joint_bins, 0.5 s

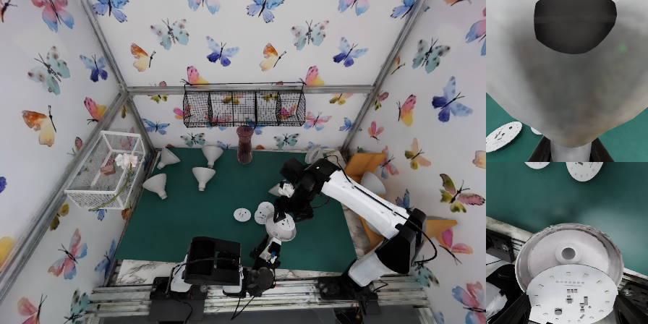R joints 41 91 88 -83 -20 32, 178 -74 210, -18 31 -93, 13 -93 -33, 77. L joints -91 114 27 74 -67 1, 151 -34 102, 91 -41 -8, -41 -88 -22, 34. Camera -149 81 885, 66 0 -75, 0 -100 1

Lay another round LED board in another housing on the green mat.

128 128 128 128 128 127 195 128 129 129 129 128 129 0
